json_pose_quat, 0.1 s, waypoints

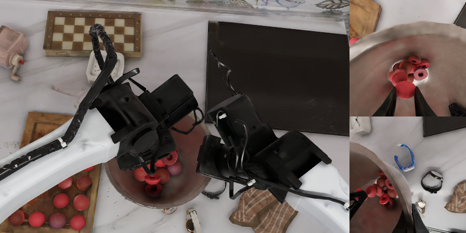R 232 -138 160, 30 26 -92, -18 -93 -32, 8. L 253 -24 156, 17 -12 -98, 33 -93 17, 29. Camera -4 -7 863, 42 -9 -90, -4 -100 8
{"right": {"position": [0.232, -0.138, 0.160], "rotation": [0.148, -0.973, 0.113, -0.139], "gripper": 0.008}, "left": {"position": [0.253, -0.024, 0.156], "rotation": [0.076, 0.979, 0.176, 0.071], "gripper": 0.029}}

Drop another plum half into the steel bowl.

{"right": {"position": [0.231, -0.138, 0.159], "rotation": [0.150, -0.972, 0.112, -0.140], "gripper": 0.000}, "left": {"position": [0.254, -0.026, 0.162], "rotation": [0.088, 0.976, 0.181, 0.086], "gripper": 0.028}}
